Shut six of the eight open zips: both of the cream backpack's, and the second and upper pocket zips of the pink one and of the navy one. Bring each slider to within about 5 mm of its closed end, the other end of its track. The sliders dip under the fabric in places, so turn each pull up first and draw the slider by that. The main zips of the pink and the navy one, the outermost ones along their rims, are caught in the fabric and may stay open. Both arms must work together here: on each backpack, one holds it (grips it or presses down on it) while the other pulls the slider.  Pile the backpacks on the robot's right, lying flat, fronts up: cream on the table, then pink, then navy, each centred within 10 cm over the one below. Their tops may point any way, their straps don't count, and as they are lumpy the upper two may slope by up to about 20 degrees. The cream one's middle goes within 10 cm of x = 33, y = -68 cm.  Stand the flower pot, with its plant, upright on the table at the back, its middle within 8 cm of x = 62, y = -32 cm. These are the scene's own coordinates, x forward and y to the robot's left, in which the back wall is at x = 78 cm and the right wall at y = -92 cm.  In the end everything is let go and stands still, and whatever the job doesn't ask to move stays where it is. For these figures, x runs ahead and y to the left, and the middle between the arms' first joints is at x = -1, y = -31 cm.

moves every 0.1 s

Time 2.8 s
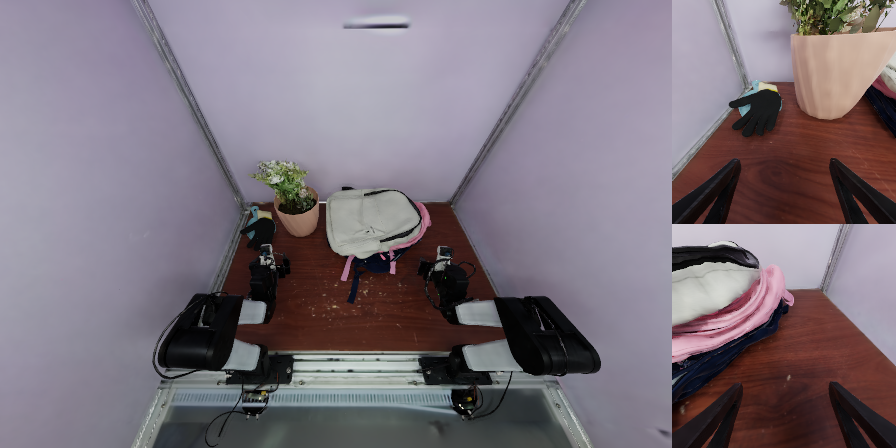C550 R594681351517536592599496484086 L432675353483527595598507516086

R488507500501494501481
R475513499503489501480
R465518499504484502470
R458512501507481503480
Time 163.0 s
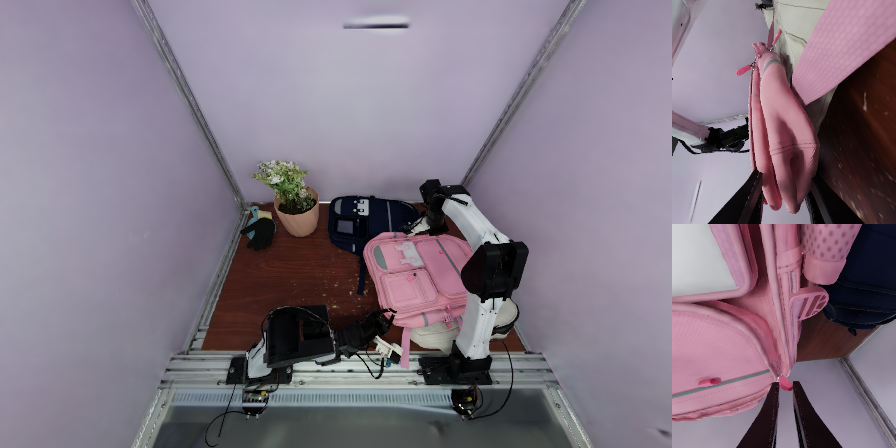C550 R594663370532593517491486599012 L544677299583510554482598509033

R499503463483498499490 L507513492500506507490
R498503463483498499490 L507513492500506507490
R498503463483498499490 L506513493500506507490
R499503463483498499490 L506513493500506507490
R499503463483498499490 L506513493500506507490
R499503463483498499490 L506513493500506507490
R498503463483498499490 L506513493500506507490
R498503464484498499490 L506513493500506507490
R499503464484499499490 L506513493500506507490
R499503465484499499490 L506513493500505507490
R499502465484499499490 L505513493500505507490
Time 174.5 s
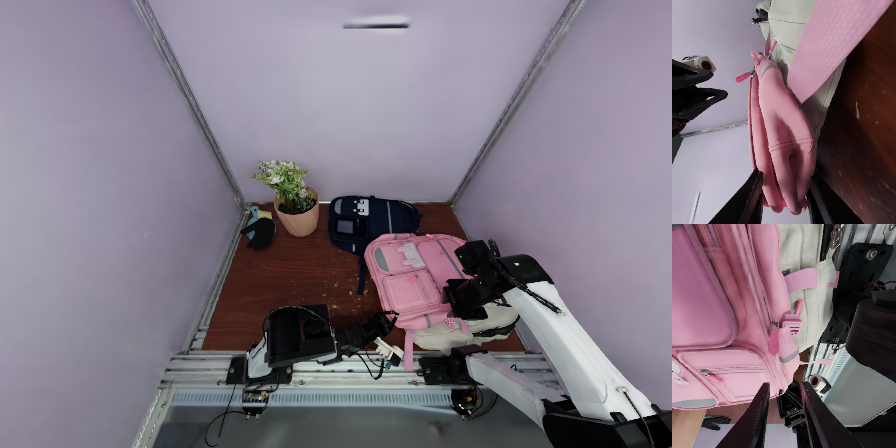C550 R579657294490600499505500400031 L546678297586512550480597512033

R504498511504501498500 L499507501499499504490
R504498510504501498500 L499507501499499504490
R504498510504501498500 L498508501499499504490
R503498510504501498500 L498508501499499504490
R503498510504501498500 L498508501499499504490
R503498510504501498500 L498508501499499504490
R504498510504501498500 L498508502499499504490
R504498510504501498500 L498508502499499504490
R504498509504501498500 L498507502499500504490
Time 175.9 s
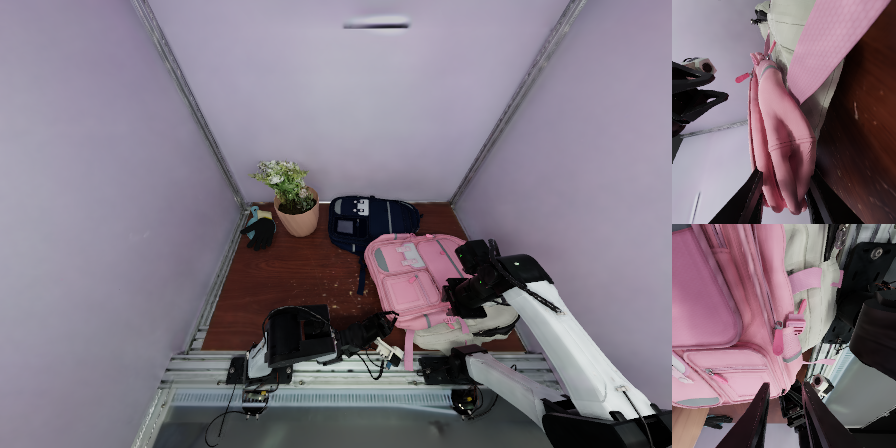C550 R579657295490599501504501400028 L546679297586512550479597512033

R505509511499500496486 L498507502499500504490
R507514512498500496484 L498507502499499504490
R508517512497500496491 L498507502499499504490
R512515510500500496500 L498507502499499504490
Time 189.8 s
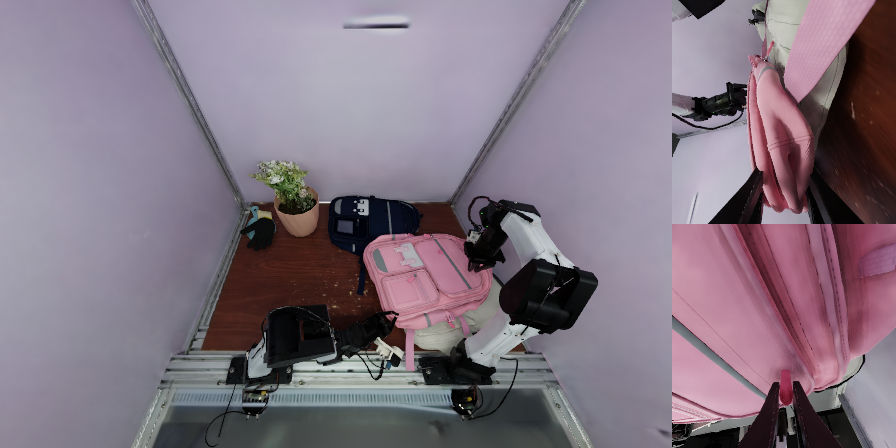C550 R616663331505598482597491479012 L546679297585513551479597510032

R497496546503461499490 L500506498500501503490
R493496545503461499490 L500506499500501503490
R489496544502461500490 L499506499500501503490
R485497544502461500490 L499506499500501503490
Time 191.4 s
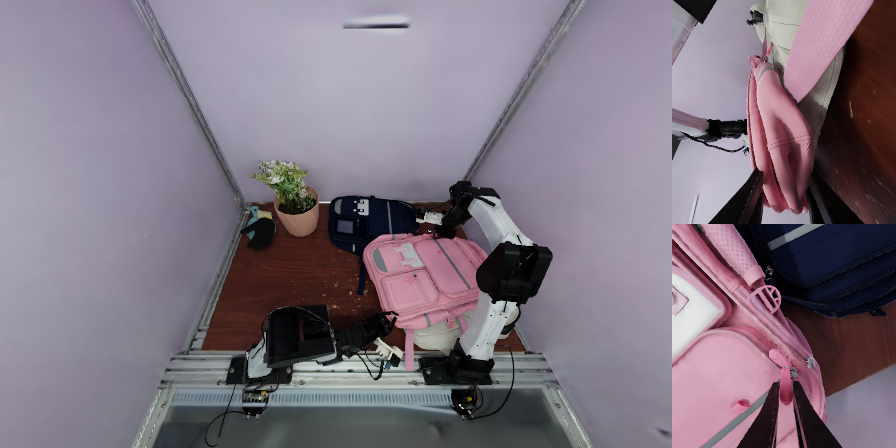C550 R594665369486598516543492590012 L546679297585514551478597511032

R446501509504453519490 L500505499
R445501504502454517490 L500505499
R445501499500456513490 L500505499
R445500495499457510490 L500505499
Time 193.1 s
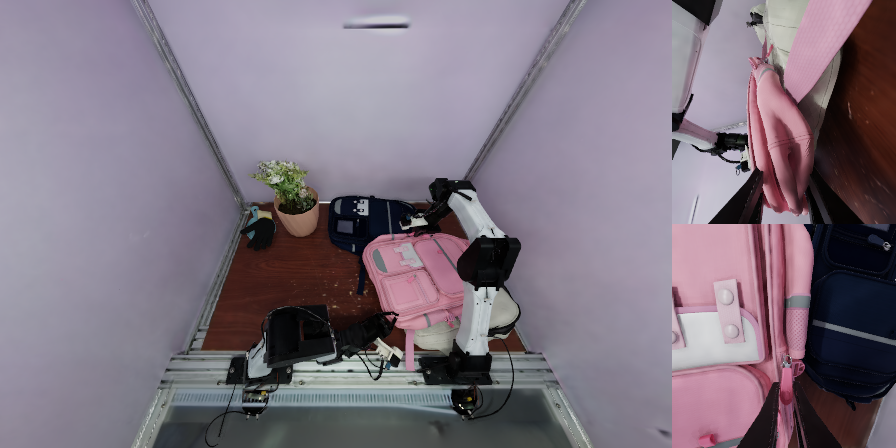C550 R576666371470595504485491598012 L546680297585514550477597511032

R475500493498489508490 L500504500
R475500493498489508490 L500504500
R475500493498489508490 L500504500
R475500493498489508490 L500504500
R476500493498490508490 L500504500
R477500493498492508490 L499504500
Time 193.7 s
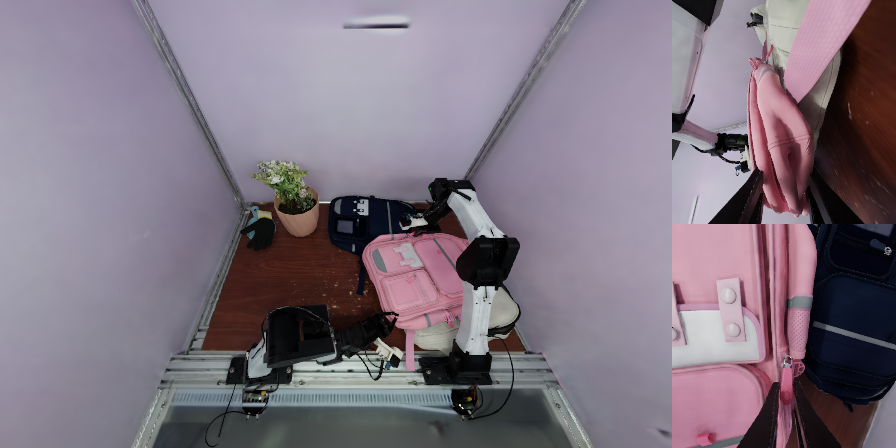C550 R575666371470595503482491598012 L546680297586514550477597511032

R477500493498493508490 L499504500
R477500493498493508490 L499504500
R477500493498494508490 L499504500
R481500494498494508514 L499504500
R484500495498494508510 L499504500
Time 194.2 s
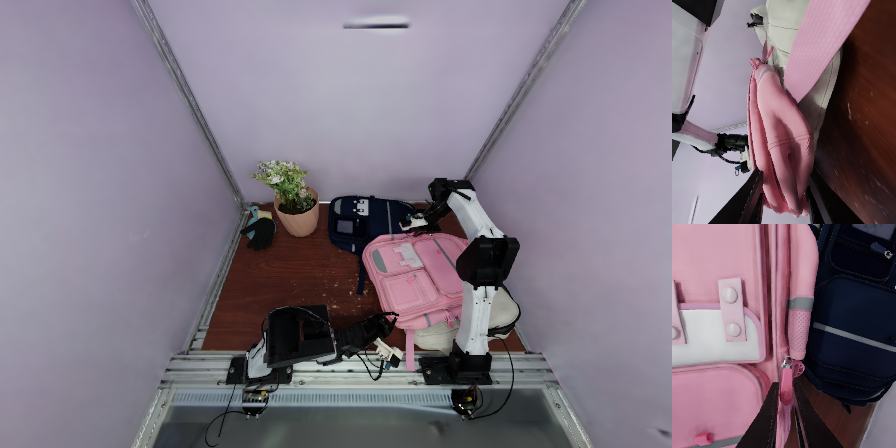C550 R573666371468595503478490597018 L546680297586514550477597511032

R486494495499495509523 L499504500
R501490497499500505514 L499504500
R506481497501503503508 L499504500
R504473497503505502500 L499504501
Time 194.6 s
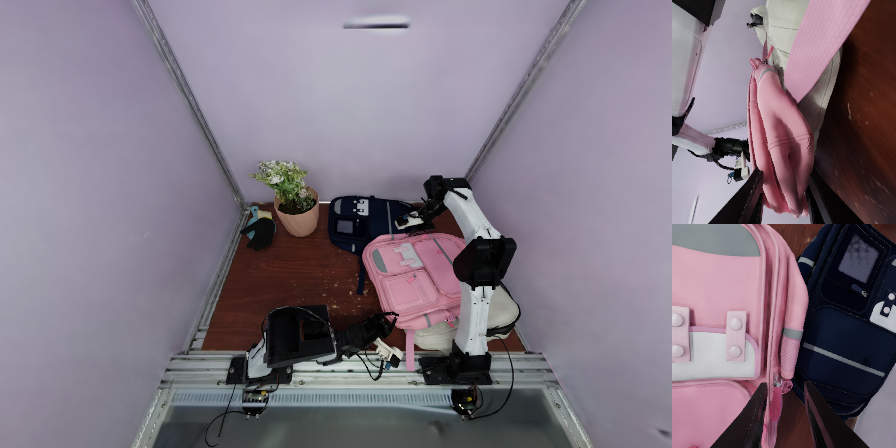C550 R567662372462592504471484594036 L546680297586514550477597511032

R487482493496514498500 L500500501500500500490
R473489491491523495500 L500496501500499498490
R458497489490530492500 L500492501501499497490
R454505489492534491500 L500488501501499495490
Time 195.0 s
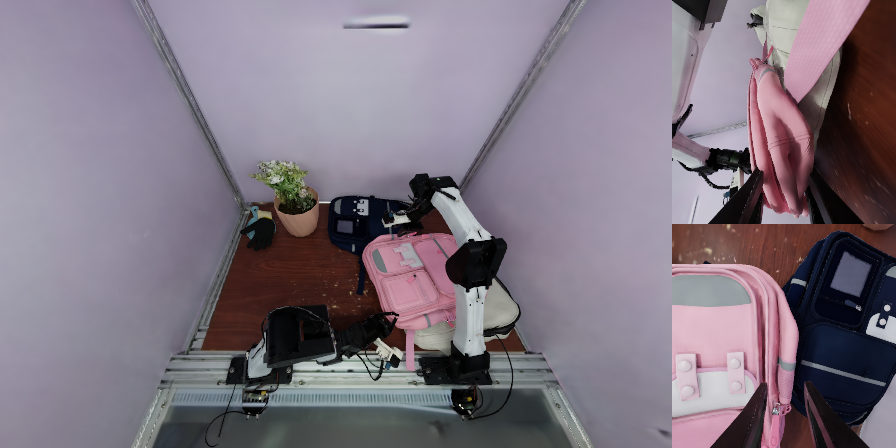C550 R553661369465594503481490598036 L546680297586514550477597511032

R459510494495539490500 L501485501501499493490
R463509500499541489500 L501481501502499492490
R463507507502543489500 L501477501502499490490
R462507508503543490500 L501473501502499488490
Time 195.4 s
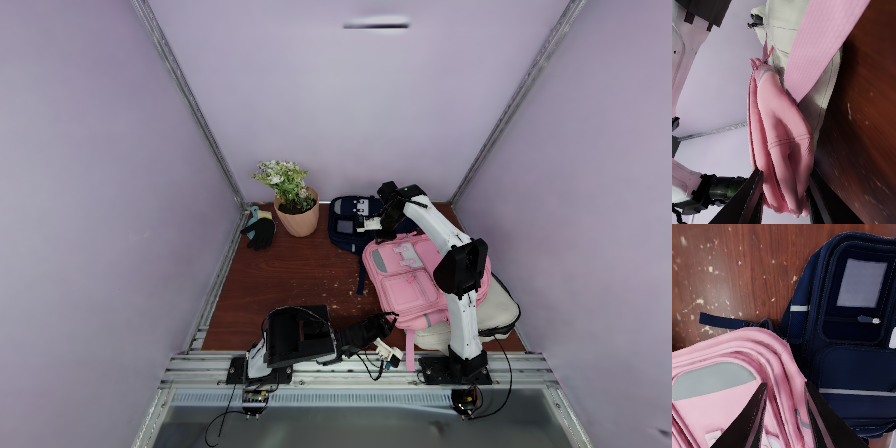C550 R533665364476597506506495600036 L546680297586514550478597511032

R464511508502543490500 L502470502503499487490
R467516511501543490500 L502466502503499485490
R480527512499538489500 L502466502503499486490
R493533509496532488500 L502468502503499486490
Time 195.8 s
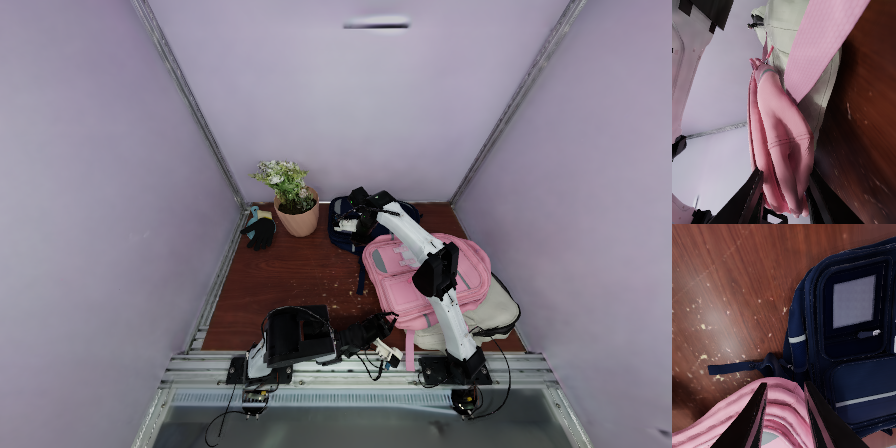C550 R515670364484598514532492594036 L545680297586514549478597511032

R511539506493524488500 L503468502503499486490
R520541505492518488500 L503467502503499486490
R528537502492514489500 L503468502503499486490
R530532502494511490500 L503468502503499486490
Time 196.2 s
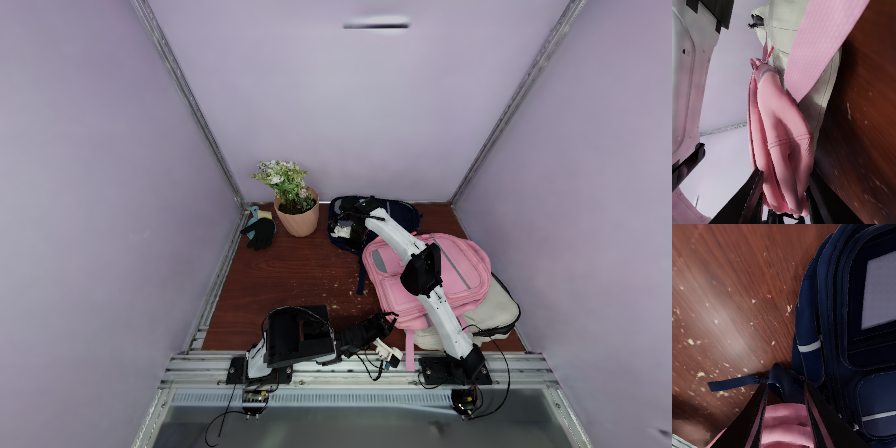C550 R515681363494600507541496591036 L545680297586514549478597512032

R536522498496509492500 L503468502503499486490
R541513498499509494500 L503468502503499486490
R543497500502509496500 L505465501503500486490
R548490497500510494500 L507465501504499488490
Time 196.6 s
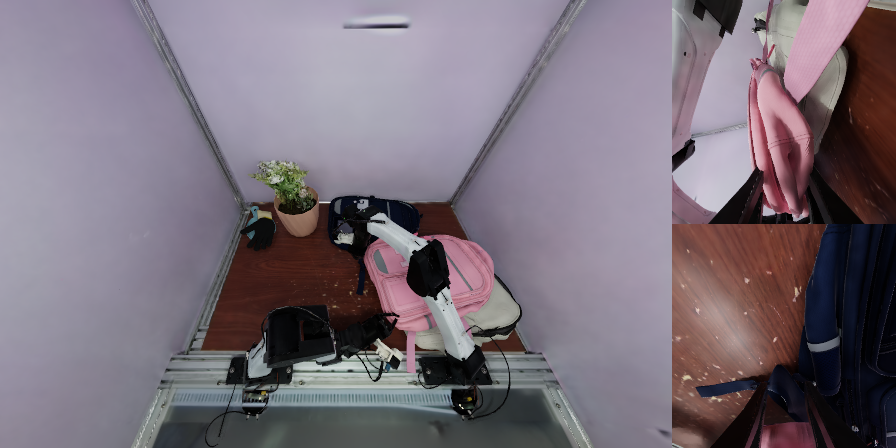C550 R518687360495600505541498591036 L546679296587513547480597510032

R561490489495511489500 L512462500504500489490
R573491482492512485500 L516459498504500489490
R579490478491513483500 L518457497504501489490
R580490475490513482500 L518457498504501490490
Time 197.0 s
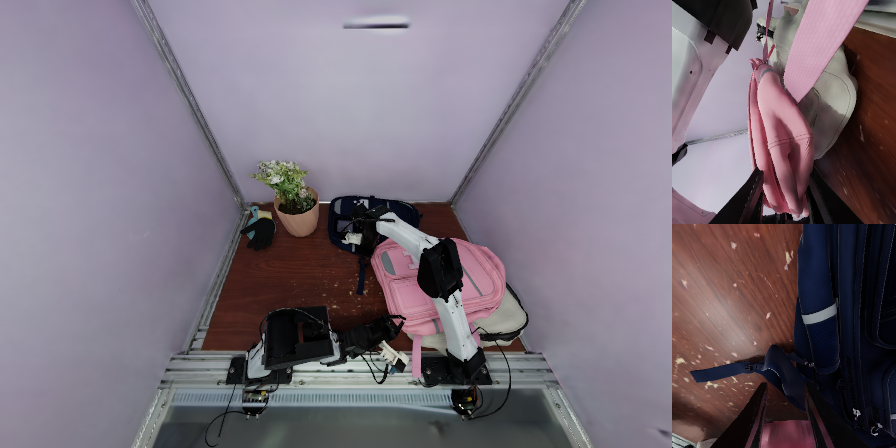C550 R527686358497600504544498590036 L551677293589514543480597511032

R575491477491512483500 L517459500504499490490
R571491478492512485500 L516460501504498490490
R569491478492512486500 L516462503504498489490
R567491480493512487500 L516464504504498489490
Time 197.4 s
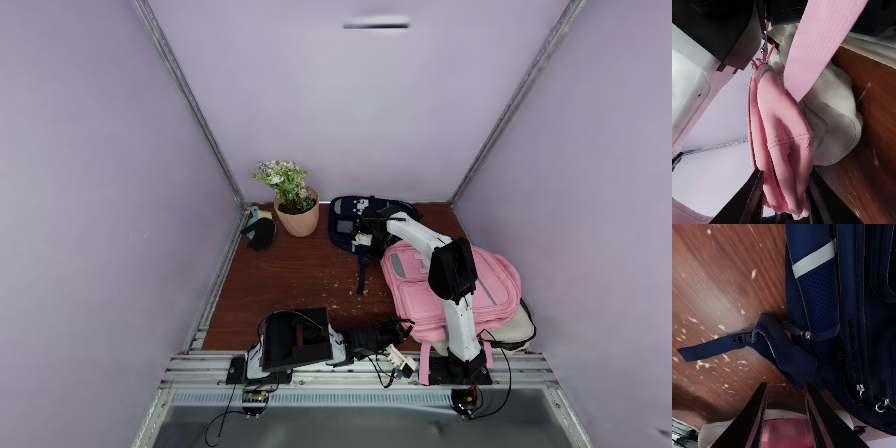C550 R537685355500600501548499588036 L557676289591515538479597511032

R565491481494512488500 L517467505504497489490
R565490480494512488500 L518470504504497489490
R561491480494511488500 L515472506504497489490
R557492482494510488500 L512474508504496489490
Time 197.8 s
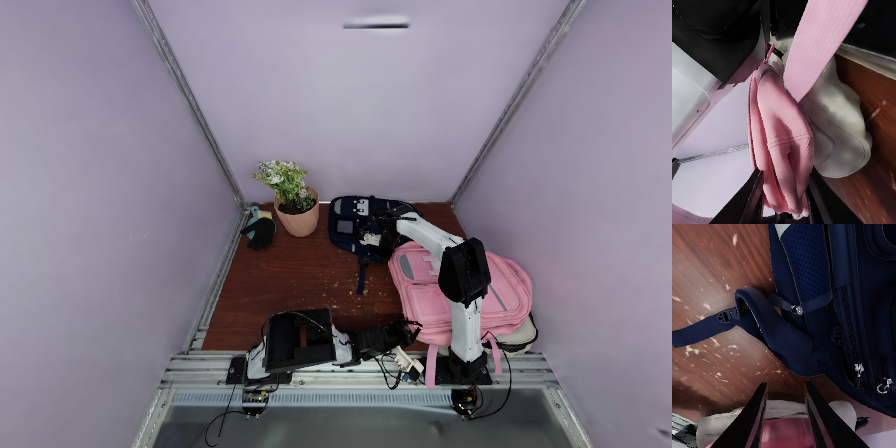C550 R544684354500600502551499586036 L562675288592515535479597513032

R550493482494510488500 L507473508503496489490
R547493482493510488500 L505472508503495489490
R545493481493509488500 L503472508502495488490
R544493481493509488500 L503472508502495488490
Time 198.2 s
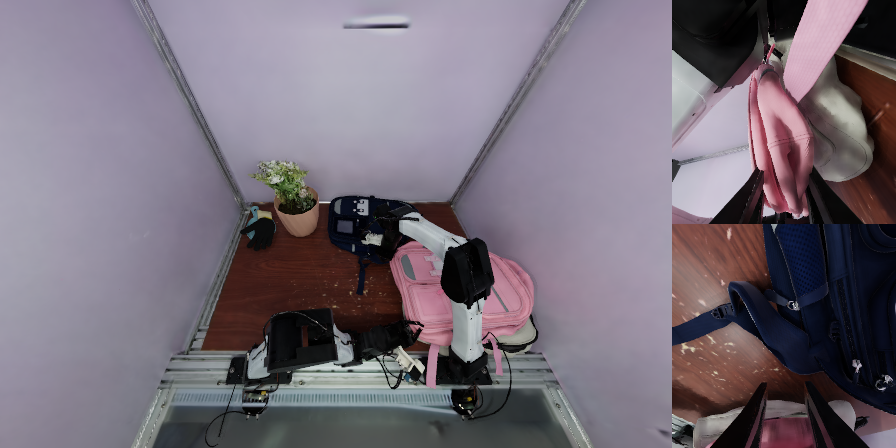C550 R546683354500600502551498586036 L563675288592515535479597513032

R544493481493509488500 L503472508502495488490
R543493481492510488500 L502472508502495488490
R543494481492510488500 L502472508502495488490
R543493481492510488500 L502472508502495488490
R543493481492510488500 L502472508502495488490
R543493481492510488500 L502472508502495488514
R543493481492510488500 L502472508502495488509
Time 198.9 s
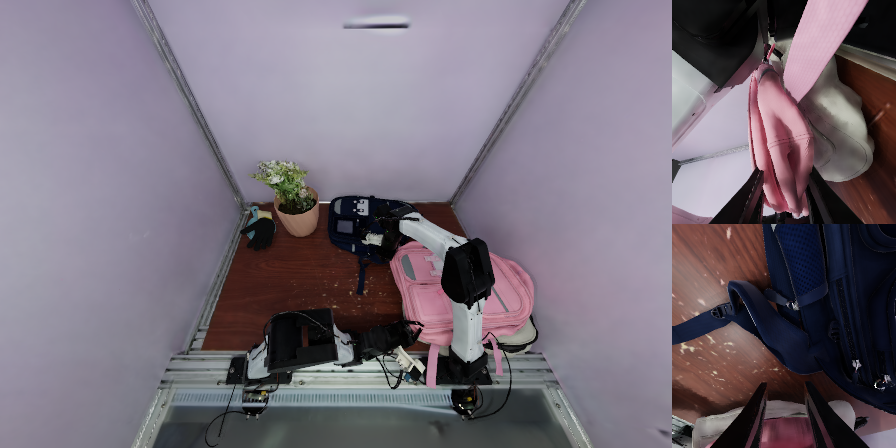C550 R546683354500600502551498586036 L562676288592516536478597513037

R543493481492510488500 L502472508502495489508
R539493482493509489500 L504469503503499488500
R530493483494507490500 L506466500503501487500
R527495483494505490500 L507465498503502486500
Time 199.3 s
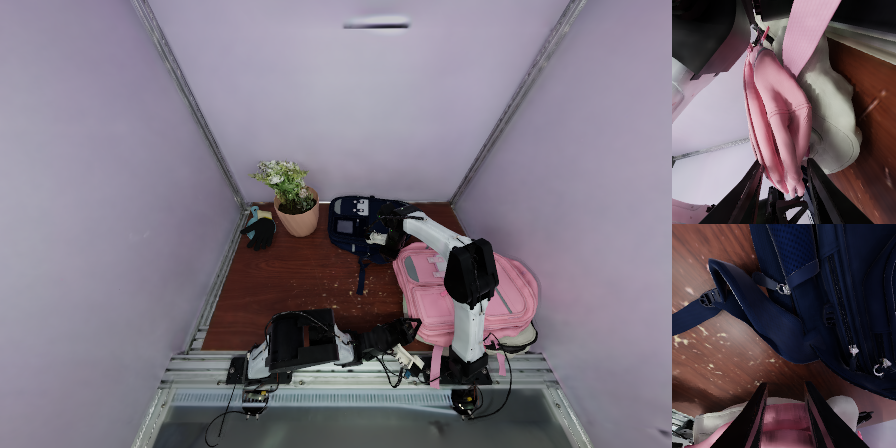C550 R550682354502600501555498584036 L561677291589517541476596511041

R500500500500500500500 L500500500500500500500
R500500500 L500500500
L501497499
R502500499 L503488498501502495500
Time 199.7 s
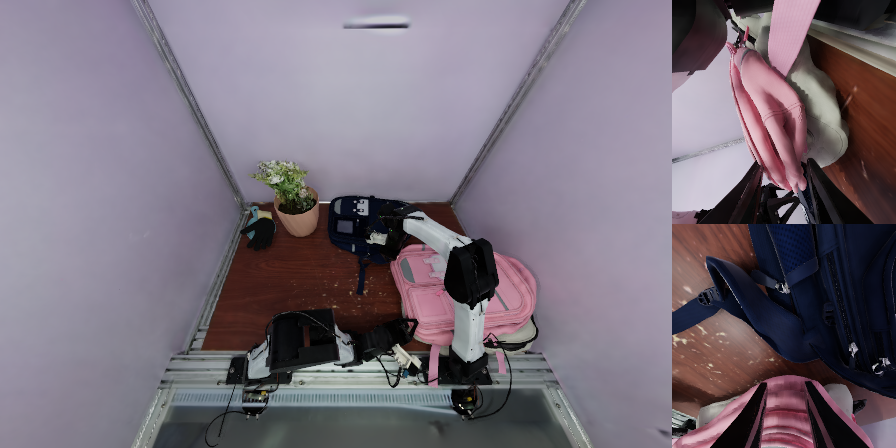C550 R550682354503600501555497584036 L560682291587525543469595509041

L505482497502503492500
L507477497502503490500
L507476497502503490500
L507476497502503490500
R491496506 L506473497503503490514
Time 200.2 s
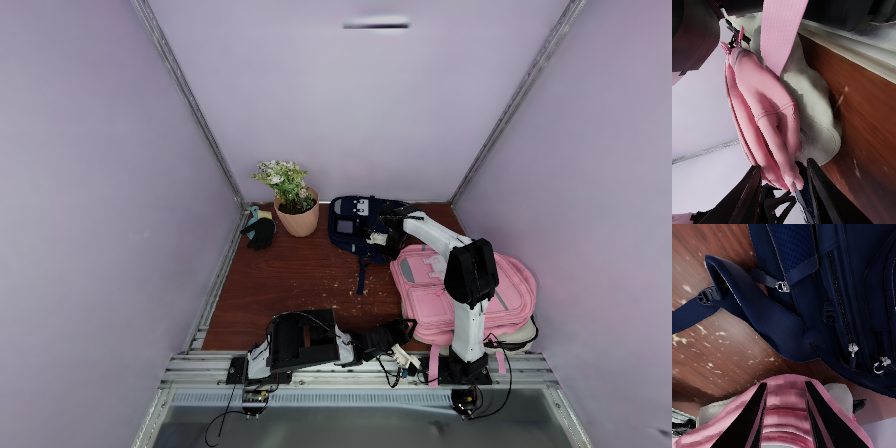C550 R550682354503600501555498584036 L559683292586526543468594508044

R482491511 L506469496503503490514
R478480514 L502466494503503490516
R476477514 L498462492503504489509
R481470506499500500500 L489456487503504488505
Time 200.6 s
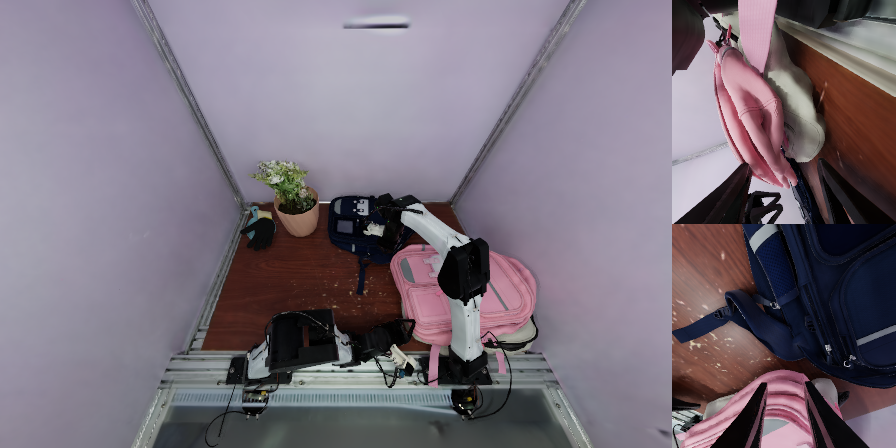C550 R546673359501600505555495583036 L556686292584530544463593508062

R486464501499500500500 L484449484503504486500
R498463500501504501500 L480447483503504485500
R507466501503507502500 L479448482503504484500
R525477504502516502500 L477449493501502482505
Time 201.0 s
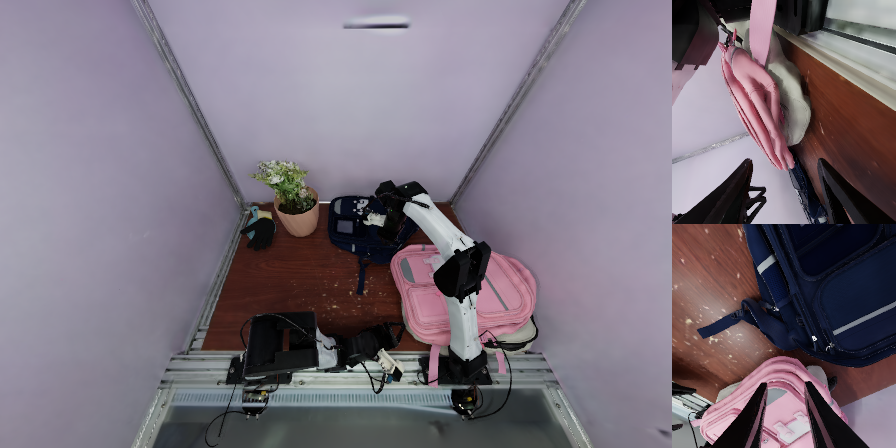C550 R546661360500600507558494581036 L546683288584531545461592508063

R540478509503525504500 L476447504499500480505
R551472516509531507500 L474442517497498477509
R554468518513533509500 L471439526496497475507
R550469518516533510500 L469438531496496475509
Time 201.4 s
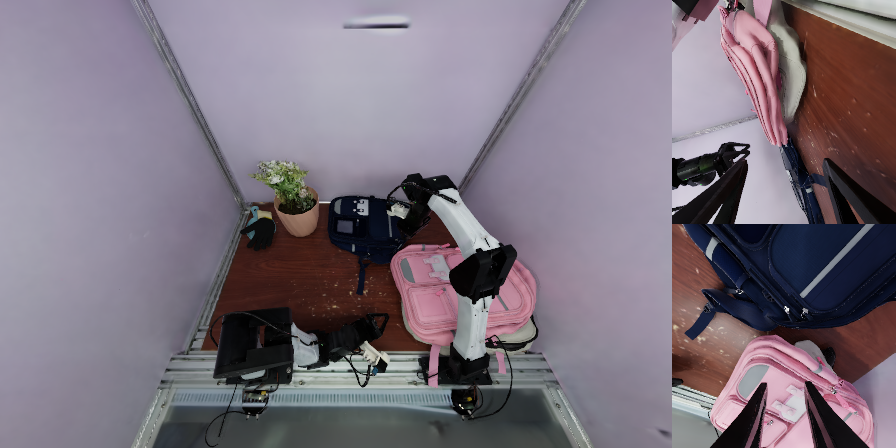C550 R566654361501599510581493558036 L532679295581530551466594499074

R547473521518533510500 L470440528496498475506
R545477526519533511494 L471444527497499476509
R546477529519533511494 L470451528497500478507
R527482527516522509500 L469459529499500482505
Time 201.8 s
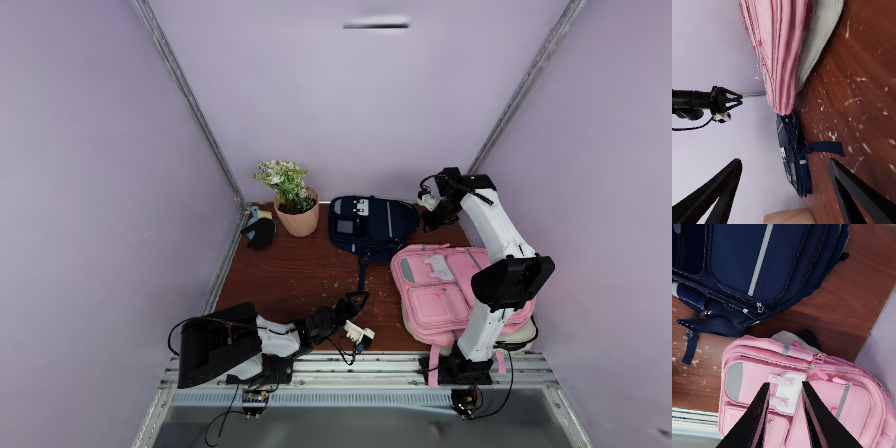C550 R585647364501597523596493525030 L518672309577524559478597489084

R508487522513512506500 L470463530501500485500
R493493518509504504500 L472466531503501487500
R488495515507500503500 L473469533504501489500
R489494515507499503500 L472472534506501491500
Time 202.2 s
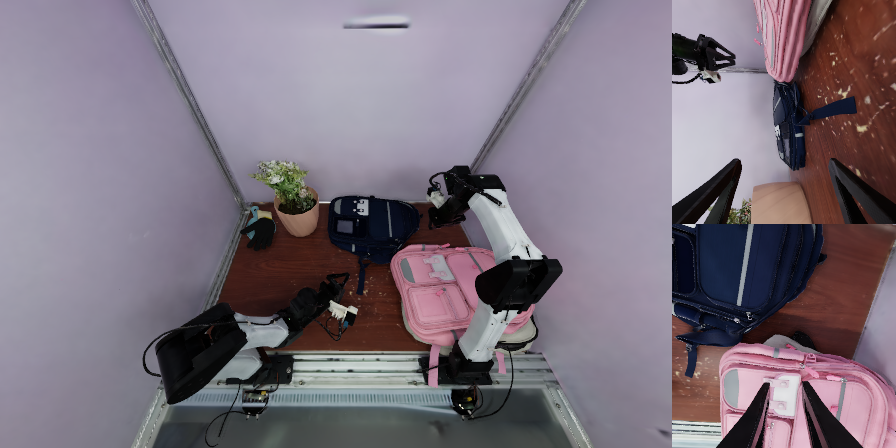C550 R588646365501597526598494518030 L503671324569526567484597480085

R490494515507499503500 L473472535507501491500
R490495515507499503500 L474470536509501492500
R491494515507499503500 L476470538510501493500
R491494515507499503500 L477468542511501494500
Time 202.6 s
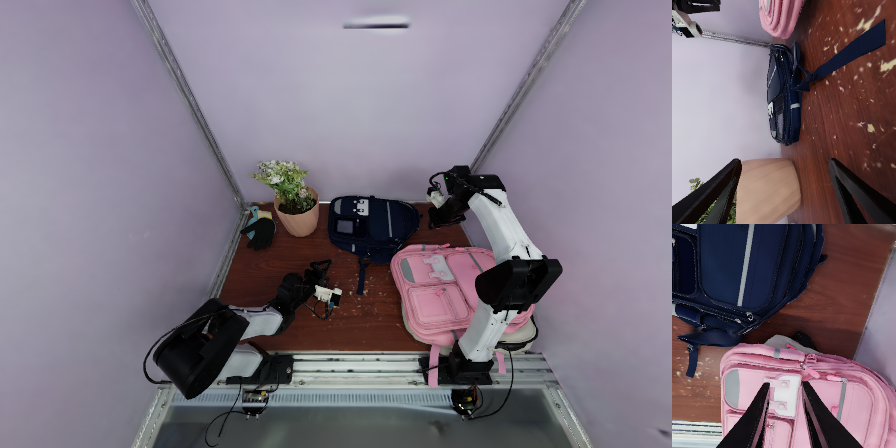C550 R587646365501597526598494517030 L488674337561529574488595472085

R491495514507499502500 L478466544513501495500
R491494514507499502500 L491465529514505495500
R491494514507499502500 L504465513515508496500
R491494514507499502500 L514465502516510497500
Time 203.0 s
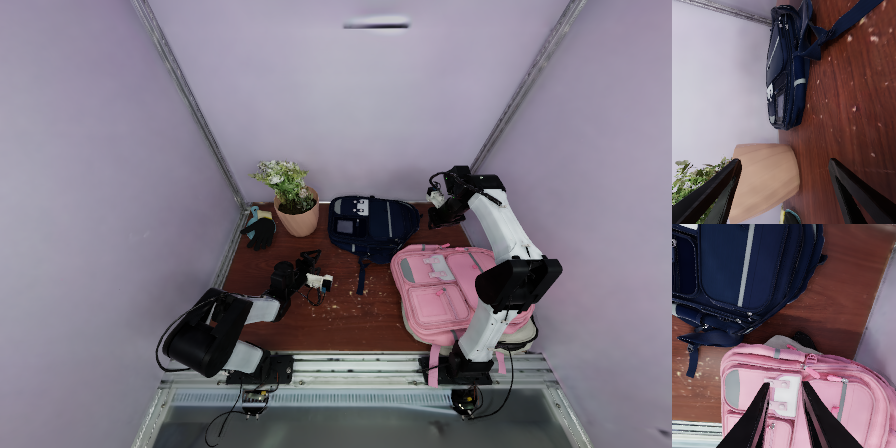C550 R587646365501597526598495517030 L480674346556529577492595470085

R491494514507499502500 L515464501516510497500
R491494514507499502500 L514464502516509497500
R491494514507499502500 L513464502516509497500
R491494514507499502500 L513464502516508497500
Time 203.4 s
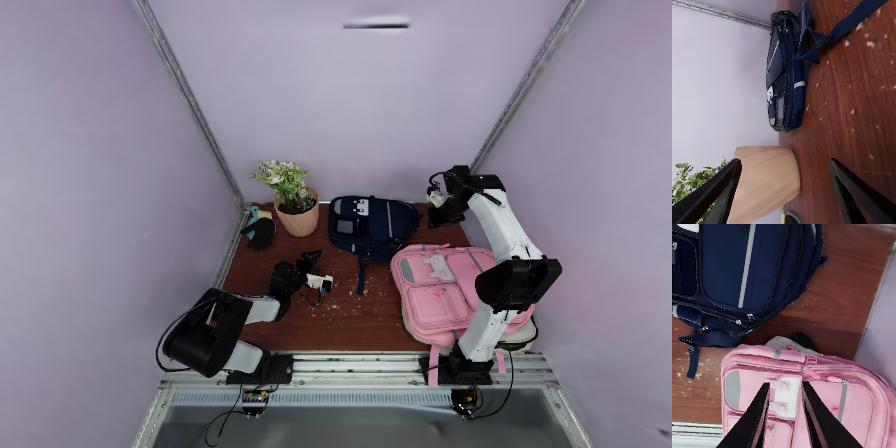C550 R587646366500596527598495517030 L481674346557529576491595470085

R492495512506499502500 L513464502516508497500
R495496509504499502500 L513464503516508497500
R498497506 L512464503516507497500
R499498504 L512464503516507497500
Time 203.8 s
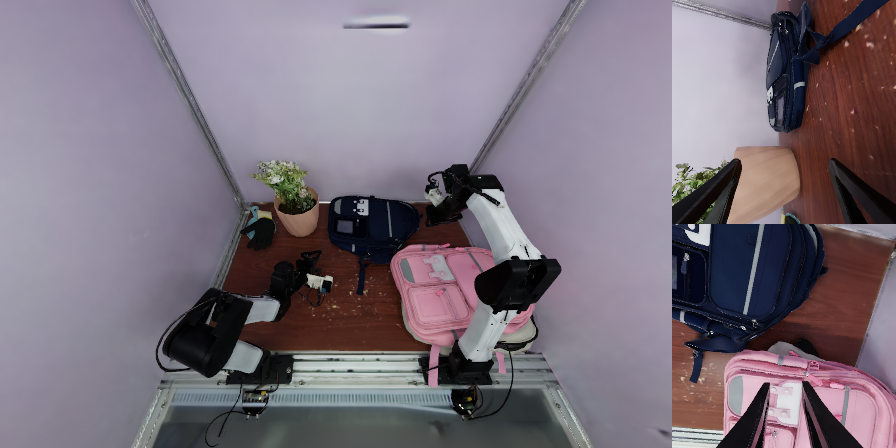C550 R585645368499595530598495518030 L481674346558529576491595470085

R500498503 L512464503516508497500
R500498503 L512464503516507497500
R500498503 L512464503516507497500
R500498503 L512464503516508497500
R500498503 L512464503516507497500
R500498503 L512464503516507497500
R500498503 L512464503516507497500
R501498503 L511464503516507497500
R501499502 L511464503516507497500
L512464503516507497500
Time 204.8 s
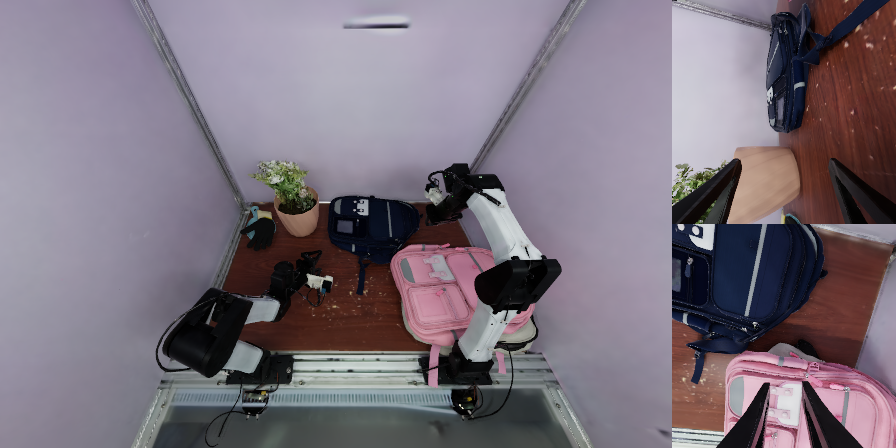C550 R585644369498595532598496518030 L481674346558529576491595470085

L512464503516507497500
L512464503516507497500
L511464503516507497500
L511464503516507497500
L510465503515506497500
L510466504515506497500
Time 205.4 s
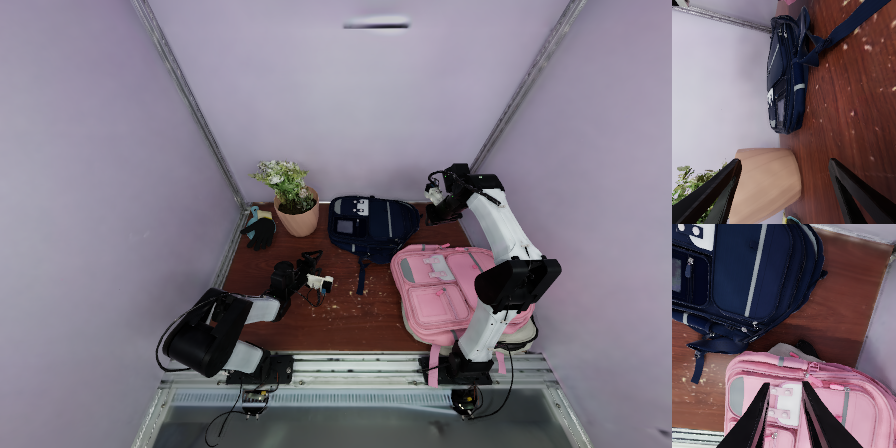C550 R585644369498595532598496518030 L481674346559529576490595471085

L509466504515505497500
R480512497498483495494 L509466504515505496500
R460522494495465491494 L509466504515505496500
R443533490492451488492 L509466504514505496500
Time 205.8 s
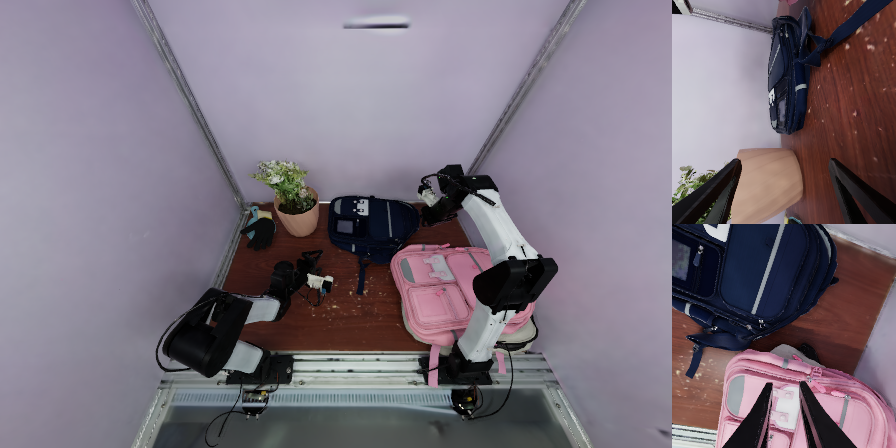C550 R578646368496595531593492535024 L481673346559528576490595472085

R437539487490444485494 L509468503514505497500
R440545487489442484491 L509468503514505497500
R444548487489441483494 L509468503514505497500
R449547486489441482493 L509468503514505497500
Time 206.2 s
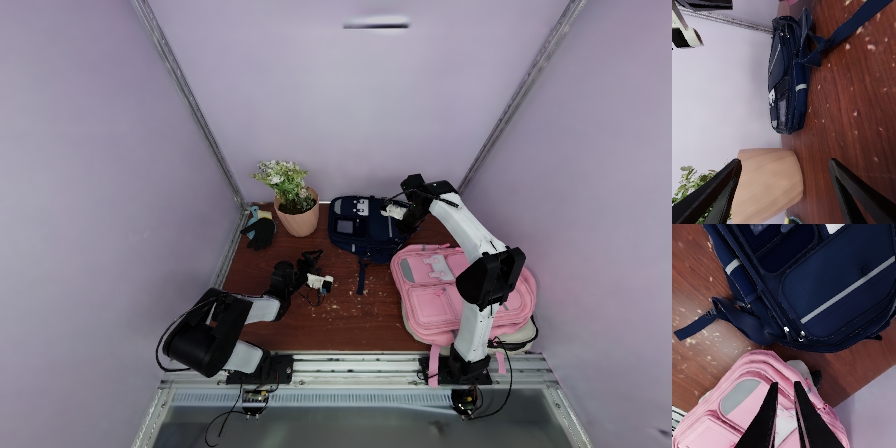C550 R556657365494598520557487581013 L482673346559528576490596472085

R453544486489440482495 L509468503514505497500
R465544488492453485500 L509468503514505497500
R475547487493465488500 L508470503513504496500
R491554487495480491500 L506474502511503497500
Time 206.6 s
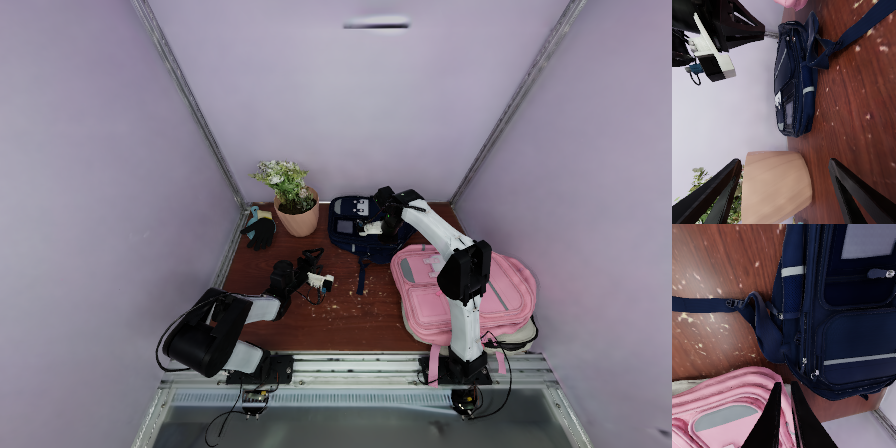C550 R542669362497599512513488598008 L483669346561523575491597478085

R499561491496489494500 L504481501508502497500
R502565493497494496500 L502485501506501498500
R501560497500497498500 L502486501505501498500
R501550504501498498500 L501487501505501498500
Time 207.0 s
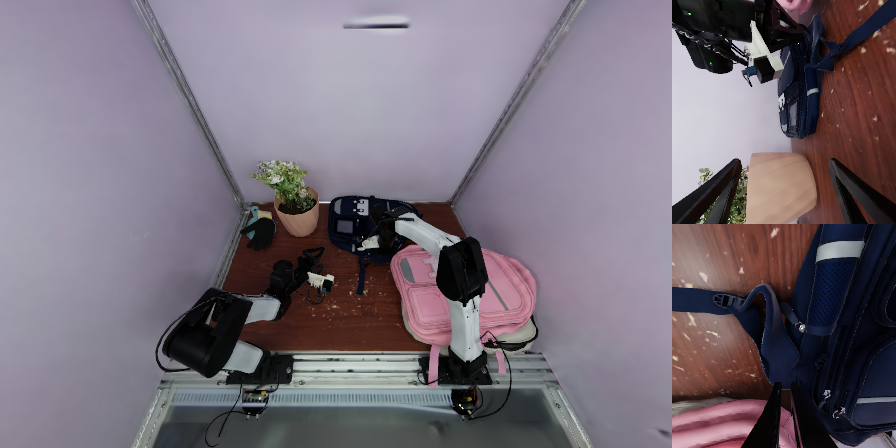C550 R543687359500600508508492599008 L483668346563521575491598480085

R502543508 L501488501505501498500
R504530517 L501488501505500498500
R509524520498498498500 L500488502504500498500
R511515523500499497500 L500489502504500499500
